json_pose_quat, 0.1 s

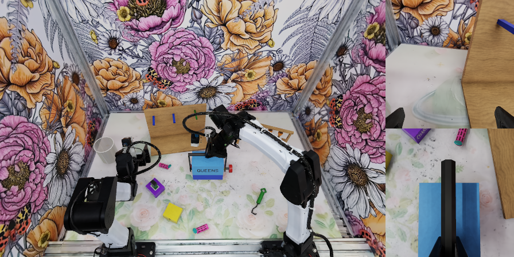R 327 -4 172, 2 44 -90, 100 -4 0, 13. L 397 319 120, 97 6 -24, 8 -99 7, 93. Camera -134 67 880, 65 -1 -76, -1 -100 0
{"right": {"position": [0.327, -0.004, 0.172], "rotation": [0.155, -0.704, -0.674, -0.162], "gripper": 0.013}, "left": {"position": [0.397, 0.319, 0.120], "rotation": [0.006, 0.786, 0.053, 0.616], "gripper": 0.093}}

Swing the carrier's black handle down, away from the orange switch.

{"right": {"position": [0.325, 0.008, 0.178], "rotation": [0.178, -0.680, -0.685, -0.193], "gripper": 0.000}}
